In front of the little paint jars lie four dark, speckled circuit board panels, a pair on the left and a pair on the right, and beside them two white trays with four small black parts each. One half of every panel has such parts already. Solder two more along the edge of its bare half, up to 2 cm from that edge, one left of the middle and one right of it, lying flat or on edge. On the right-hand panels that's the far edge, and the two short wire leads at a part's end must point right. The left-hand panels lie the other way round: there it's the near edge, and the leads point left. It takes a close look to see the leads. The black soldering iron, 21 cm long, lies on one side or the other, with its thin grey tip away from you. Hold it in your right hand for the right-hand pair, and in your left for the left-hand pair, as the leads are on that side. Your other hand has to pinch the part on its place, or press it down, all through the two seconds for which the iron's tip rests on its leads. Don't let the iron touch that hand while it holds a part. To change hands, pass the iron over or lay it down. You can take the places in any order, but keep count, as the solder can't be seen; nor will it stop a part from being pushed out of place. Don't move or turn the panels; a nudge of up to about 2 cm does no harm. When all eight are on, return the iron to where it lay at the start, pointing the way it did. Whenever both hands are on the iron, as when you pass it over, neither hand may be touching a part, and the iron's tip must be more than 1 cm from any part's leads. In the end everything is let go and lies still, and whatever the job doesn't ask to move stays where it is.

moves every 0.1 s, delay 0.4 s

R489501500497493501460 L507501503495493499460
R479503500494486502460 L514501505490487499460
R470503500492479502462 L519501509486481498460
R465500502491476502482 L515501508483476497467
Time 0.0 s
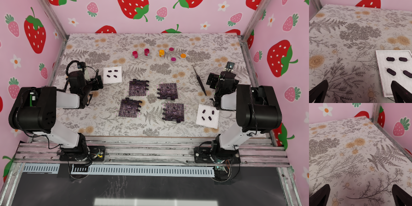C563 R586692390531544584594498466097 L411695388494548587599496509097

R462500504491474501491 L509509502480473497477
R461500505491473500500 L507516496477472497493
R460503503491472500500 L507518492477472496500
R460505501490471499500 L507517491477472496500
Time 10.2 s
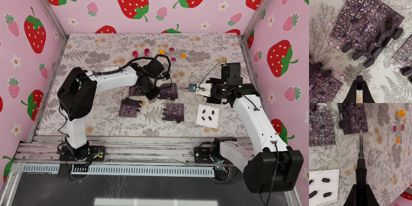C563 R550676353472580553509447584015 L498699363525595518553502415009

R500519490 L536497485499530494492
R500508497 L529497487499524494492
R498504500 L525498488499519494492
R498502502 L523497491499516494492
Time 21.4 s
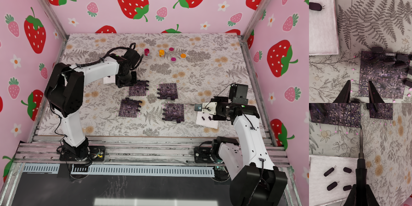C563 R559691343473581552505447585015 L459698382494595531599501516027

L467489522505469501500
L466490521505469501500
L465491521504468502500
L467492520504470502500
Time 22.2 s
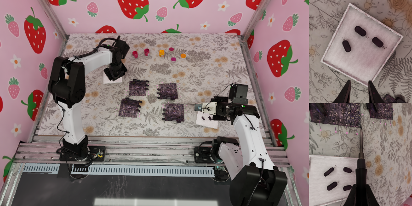C563 R559691343473581552505447585015 L441700393478595523575501566027

L486491509504488503500
L486493510503489503500
L486493510503489503500
L486493510504490503500
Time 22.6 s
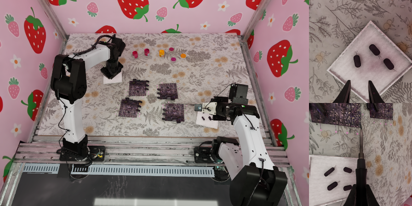C563 R559691343473581552505447585015 L436701394474595519563501578027

L485492510504490503500
L486491510504490502500
L489490510504492502500
L491489508504494502500
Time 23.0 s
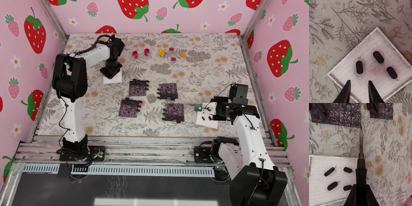C563 R559691343473581552505447585015 L434703395472595517557502582027

L493488507503496503500
L493488507503496503500
L493487507503497503500
L493488506503497503500
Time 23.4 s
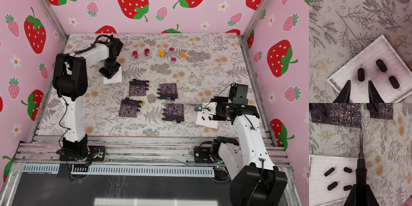C563 R559691343473581552505447585015 L432704396472595516552501585027

L494489505503497502500
L495493503502498501500
L497495501
L499496501
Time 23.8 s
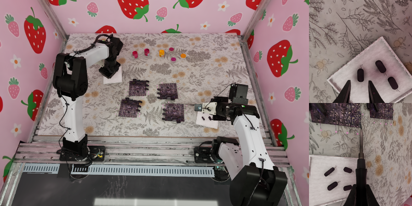C563 R559691343473581552505447585015 L432703397470594517551501586027

L501496501
L501496501
L501496501
L502497501
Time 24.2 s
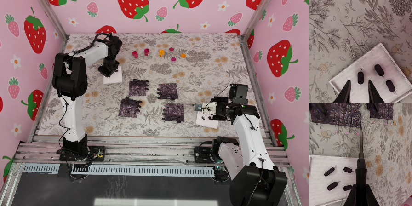C563 R559691343473581552505447585015 L430702398469593517550501587027

L501497501
L501497501
L501497501
L501497501
L501497501
L501497501
L501497501
L501498501
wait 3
L501504501
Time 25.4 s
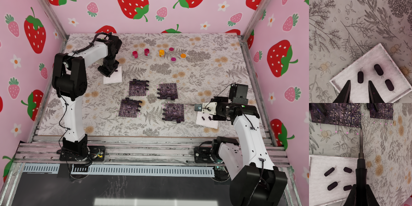C563 R559691343473581552505447585015 L430701398469593517550500587027

L501507501
L501510501500499500500
L500511500
L500514498
L499517497
L499518496
L499518494497499501500
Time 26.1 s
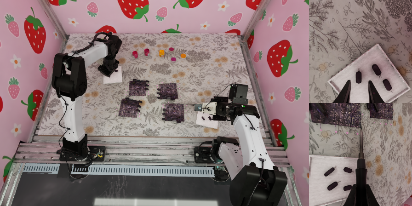C563 R559691343473581552505448585015 L430701399469593519550499587027

L499517494497499501500
L498517493496499501500
L498516493496499501500
L499516493496499501500
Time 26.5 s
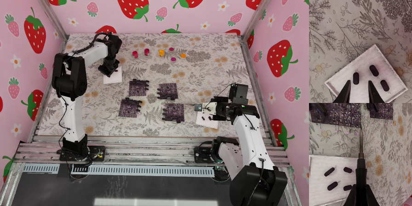C563 R559691343473581552505448585015 L431701400470593521550497587027

L499516493496499501500
L499515494496499501500
L499513496497500501500
L499510497
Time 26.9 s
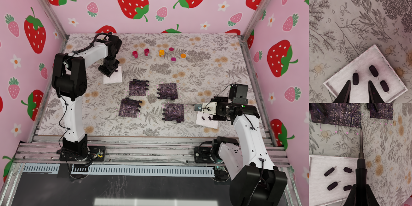C563 R559691343473581552505448585015 L431702400470593521549497587027

L500506498
hold
hold
L500499500500500500473
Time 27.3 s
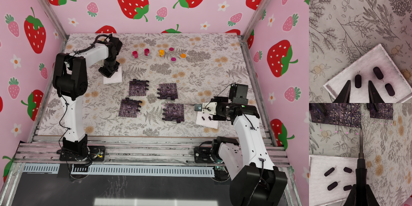C563 R559691343473581552505448585015 L430705398469593518549500587027

L500499500500500500473
L500499500500500500491
L500499500500500500492
L500499500500500500492
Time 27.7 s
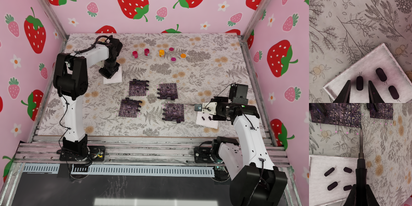C563 R559691343473581552505448585015 L430706398469593518549500587010

L500499500500500500492
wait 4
L500495500
L500490500
L500481500
L500473502
L510471498501508500492
L519473493501516500492
L526477487501523500492
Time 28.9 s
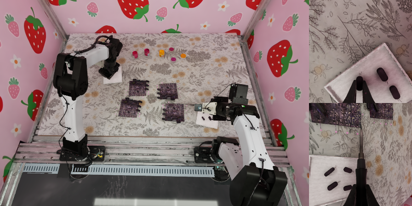C563 R559691343473581552505448585015 L430705398469593516549501587009

L533479485501528499492
L535482487502529498492
L536485490503529498492
L536487490503530497492
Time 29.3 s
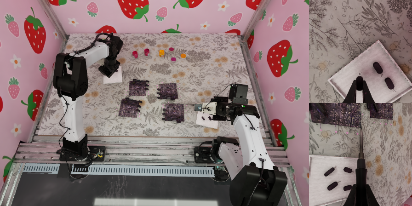C563 R559691343473581552505448585015 L433701396469593518557503582009

L538487491504530497492
L538486492504530496492
L539486493504530496492
L539486492504530496492
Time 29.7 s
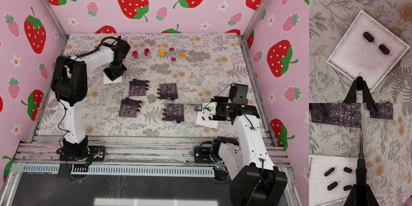C563 R559691343473581552505448585015 L443700390474594524577505564009

L539487491504530496492
L539487490503530495492
L539486490503530495492
L539486490504530495492
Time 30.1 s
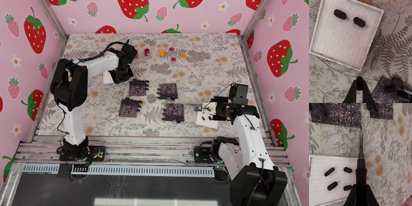C563 R559691343473581552505448585015 L454700386483594529592505539009

L540486489504531495492
L540486489503531495492
L541486490503531495492
L541486489503530495492
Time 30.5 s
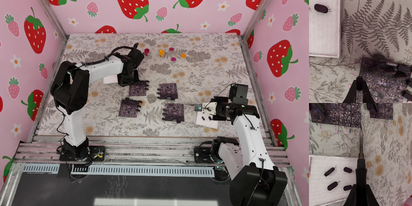C563 R559691343473581552505448585015 L464700381492594532599504512009

L541486488503530495492
L542486488503531494492
L542486489503531494492
L543486489503531494492
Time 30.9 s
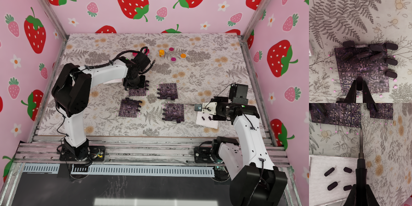C563 R559691343473581552505448585015 L474700377501595531599504484009

L544486490503531494492
L546486491503531493492
L546488491503531494492
L545492489502531495492
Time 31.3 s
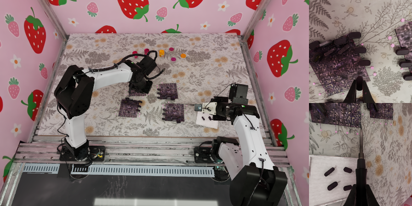C563 R559691343473581552505448585015 L484700371510595528590503457009

L545494487501531495492
L544494486501531495492
L543494485500531496492
L542494484500532496492
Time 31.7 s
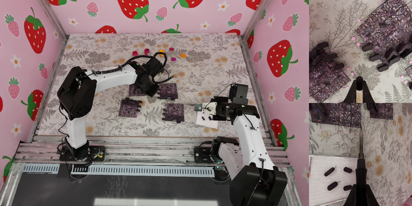C563 R559691343473581552505448585015 L495698367520595525575502434009

L542495483500532496492
L540496482499532496492
L540497481499532496492
L539498482499531496492
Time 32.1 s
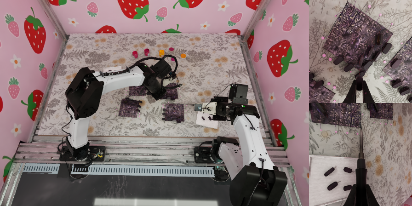C563 R559691343473581552505448585015 L506698363527595519554501416009

L536499482499529496492
L529498484499524496492
L524500486498519496492
L520500488498516496492
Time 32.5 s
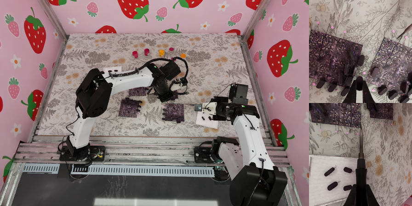C563 R559691343473581552505448585015 L517699359531595510528501404009

L520501490499513496492
L518500491499512496492
L518499491499511496492
L517497493499509495492
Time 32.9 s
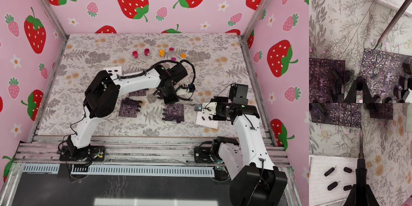C563 R559691343473581552505448585015 L523701356532595503510500401009

L514498494498507495492
L512500495498505495492
L511500496498504495492
L511500496499504495492
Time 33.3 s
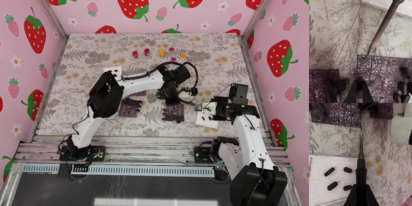C563 R559691343473581552505448585015 L526703354531595501503500400009

L511498496499504495492
L511498496499504495492
L510498496499504495492
L511498496499504495492
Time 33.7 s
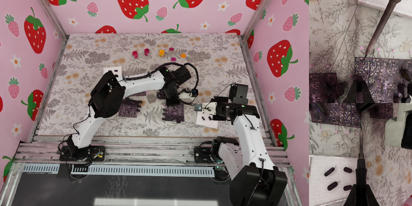C563 R559691343473581552505448585015 L526704354531595500501500400009

L511498496499503495492
L509499496499503496492
L506499498499502497492
L503500499
hold
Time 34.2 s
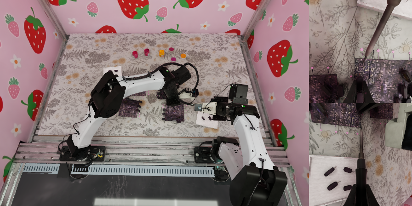C563 R559691343473581552505448585015 L527703353533594500500500400009

hold
hold
hold
R498504500 L499502502
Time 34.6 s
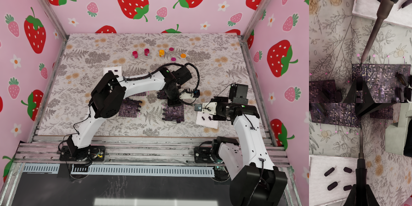C563 R559691343473581552505448585015 L529703352535594498498499400009

R497507500 L499504502
R497507500 L499504502
R496510499 L500505501
R495513498 L499506501
R496513498 L499505500
R497512498 L498506500
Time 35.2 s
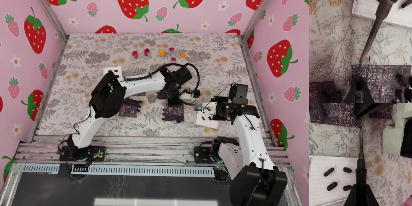C563 R559691343473581553506447585015 L529704353535594498498499400009

R497511499 L498507499
R496511498 L498507499
R497511498 L498508499
R498509499 L498506500
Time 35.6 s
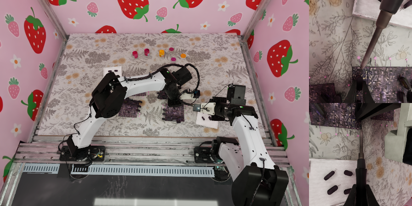C563 R558693343473581552506447585015 L529705353536593498497499400009

R499509499 L497505500
R499508498 L497504499
R499508497 L497504499
R499508497 L497504499
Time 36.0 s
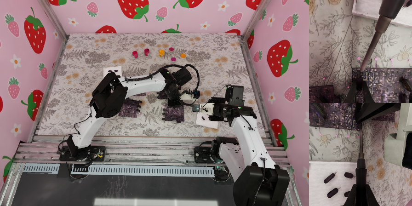C563 R557694343473581552506447585015 L529706353536593498497499400009

R499508497 L497504499
R499507498 L498504499
R500504499 L498504499
L498504499
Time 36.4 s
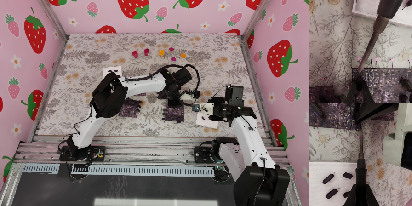C563 R557694343473581553506447584015 L529706353536593498497499400009

L497504499
L498503499
L498504499
L498503499
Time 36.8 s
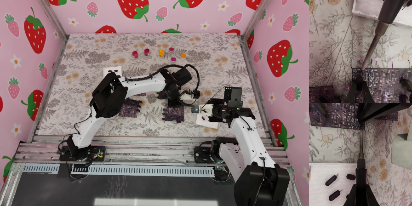C563 R557696343474581552506447585015 L529706353536593498497499400009

L498503499
L498504499
L498503499
L498503499
L498503499
L498504499
L498504499
L498503499
L497503499
L498504499
L498503499
L498503499
L498503499
L498503499
L498504499
L498503499
L497503499
L497504499
L498503499
L498503499
R500498500 L498503499500500501519
R501497500 L498502499500500501519
R503493500 L498501499500500501515
R504490500 L497500500
R507485501 L497497500
R508481501 L497495500
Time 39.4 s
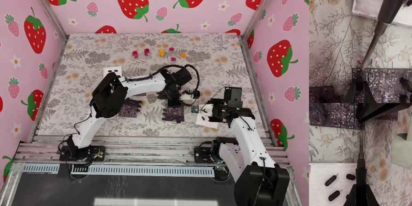C563 R557696343474581552506447585015 L530706353537593498497499400027

R508479503 L497489500
R508480502 L497483500
R503481502501497501490 L498472501
R499482502501497501490 L499463501
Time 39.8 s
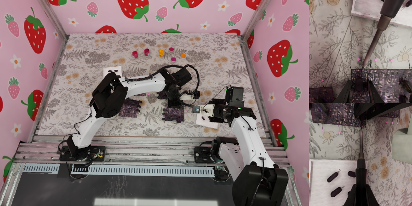C563 R559695342475582551507449586015 L530706353537593498497499400027

R495480504501498502490 L495454506
R494478505 L489451508
R493477506501501502490 L476456514
R493477507500502502490 L466457521502498498500
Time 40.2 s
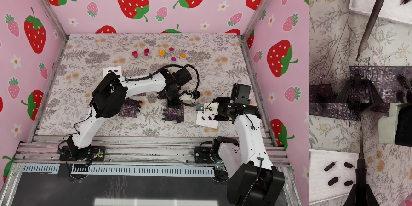C563 R562691342476582551506448585015 L529704352534594496497497400027

R493479508499504502490 L460461526503498497500
R494480510499506501490 L457468524502499497500
R494482511499507501490 L458476521502500497500
R494483512500507501490 L460481519502501497500
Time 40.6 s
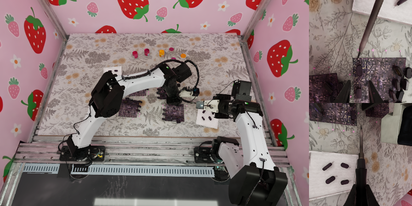C563 R560686344474582552505448585015 L524698355533594496497497400027

R494485514500508501490 L462481520502501497500
R494485516500508500490 L464479522503502496500
R493485518501508500490 L465477523504502495500
R493484520503508500490 L464478522504502495500
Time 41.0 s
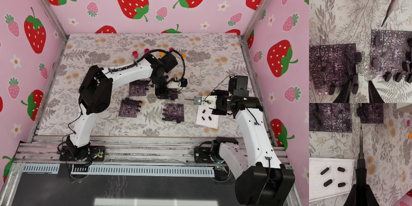C563 R557682346474582551508450586015 L509697363532595496501496400027

R493485521504508501490 L464478522504502495500
R493485522504508501490 L464479523504502495500
R492484524504508501490 L464480522504502496500
R491484525505508501490 L463481521504502496500
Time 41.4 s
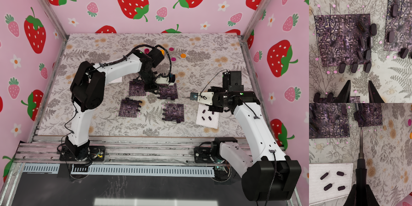C563 R553682348476585547511454588015 L497698370532595496501495400027

R491485524505508501490 L463481520504502497500
R491486524505508501490 L462481519503502497500
R491485524505508501490 L462481519503502497500
R490485525505508502490 L462482518502502497500
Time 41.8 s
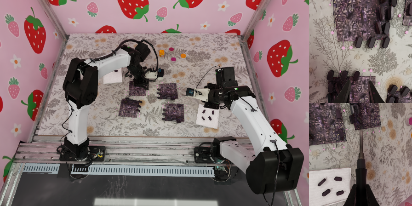C563 R550682352478586546515456589015 L484698378533594497502496400027

R490485525505508502490 L462483519502502498500
R489486525505507502490 L463484520502502498500
R489486525505507502490 L464487521502502498500
R489486525506507502490 L463492520
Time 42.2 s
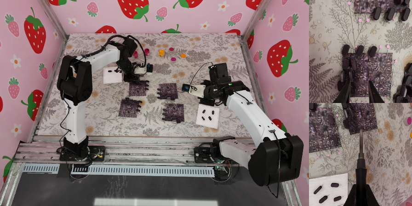C563 R547682355481586546519457588015 L471698385534594498503497400027

R489486525506507502490 L462495518
R488486525506507502490 L462495518
R488486525505507502490 L462494518499501499500
R489486525505507502490 L462494517
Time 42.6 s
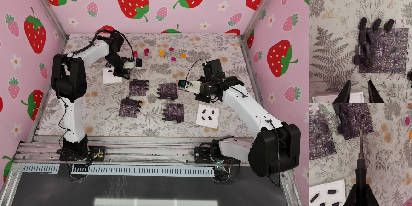C563 R544683360482587546523458588015 L459697393535594501503500400027

R492486521505506502490 L475493509
R494487518506505502490 L478494507498502498500
R494488516506504501490 L481494506498502498500
R494488515505503501490 L480494508
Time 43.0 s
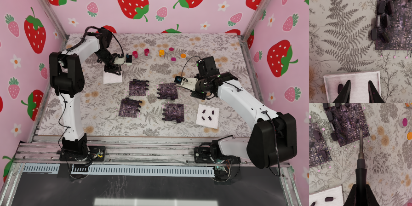C563 R540683364484587546527458587015 L446698401535594502504500400027

R495488515505503501490 L483494504
R496487514505503502490 L486495502
R497487513506502502490 L490496501
R497487512505502502490 L491496503
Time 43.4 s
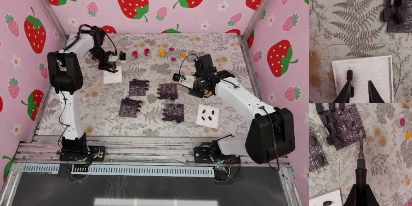C563 R539683365485587547529458586015 L439699405535594501503501400027

R497487512505502502490 L490496502
R497488511505501501490 L490496502
R498493507503501501490 L491495501
R499498503 L492495502
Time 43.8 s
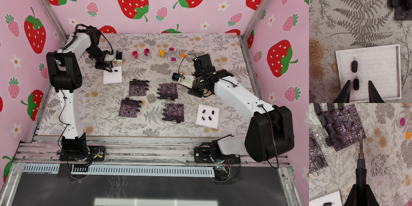C563 R539683366486587548530458586015 L435701407535594501502500400027

L492495501
L495494501
L497492499
L498491498
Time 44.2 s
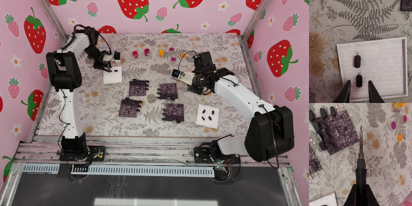C563 R538680369485585551532455584015 L432703408535594501502500400027

L499490498
L499491498
L499491498
L499492498
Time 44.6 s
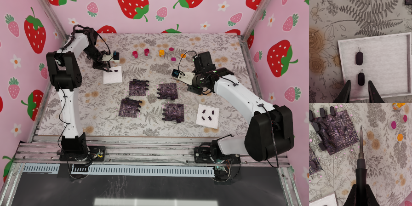C563 R538680369485585551532455584015 L431703408535594501502500400027

L499495498
L499498498
hold
hold
